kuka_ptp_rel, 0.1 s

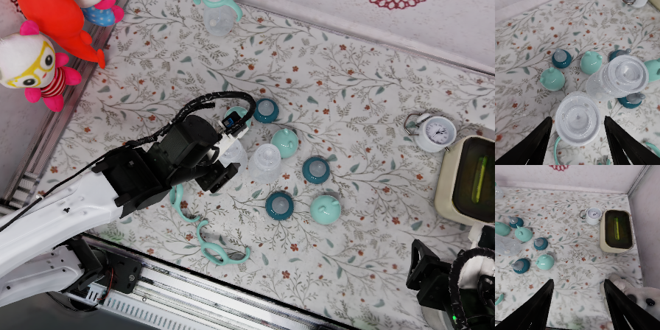R joints -5 46 52 -54 -7 -7, 236 -302 231, 69 6 -72, 10 -100 0, 71. L joints -33 82 51 -23 1 0, 308 102 130, 51 -34 -79, -55 -83 0, 73. Camera 156 7 762, 22 6 -97, 31 -95 1

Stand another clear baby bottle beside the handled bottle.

R: GRIP(72.1)
L: PTP_REL {A1 0.01, A2 -0.10, A3 -0.11, A4 0.06, A5 0.01, A6 0.01}
L: GRIP(74.3)
